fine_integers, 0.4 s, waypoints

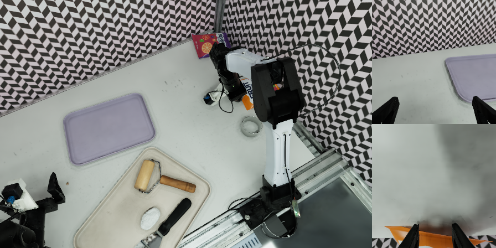R 385 -439 15, -6 -37 -93, 99 -14 -1, 40. L 368 282 112, 96 -22 -15, -22 -98 -2, 93. Camera -3 -5 804, 42 -23 -88, -48 -87 -1
38479,-43901,1521,21595,18863,-4263,4050,36824,28160,11243,22769,-2734,19518,9300

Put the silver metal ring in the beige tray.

38928,-42034,9466,21373,18879,-4104,4164,36825,28164,11263,22762,-2736,19526,9300
